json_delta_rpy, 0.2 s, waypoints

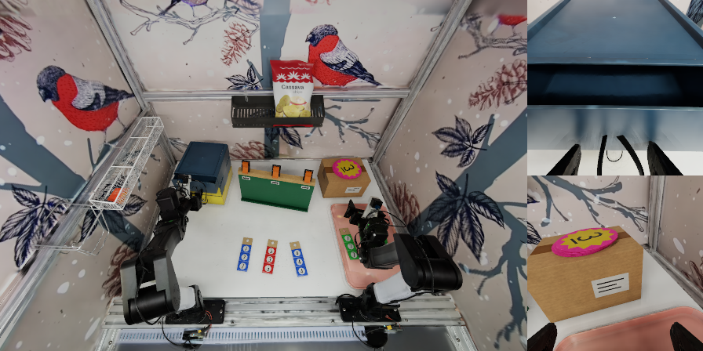R 362 -353 127, 97 -20 -15, -22 -97 -9, 96. L 407 350 176, 91 -13 -40, -14 -99 1, 53. Camera -116 61 899, 64 0 -77, -1 -100 -1

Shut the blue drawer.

{"right": {"position": {"x": 0.0, "y": 0.1, "z": 0.1}}, "left": {"position": {"x": 38.2, "y": -6.1, "z": 17.5}, "rotation": {"roll": 0.0, "pitch": -3.6, "yaw": -0.4}, "grip": 0.56}}
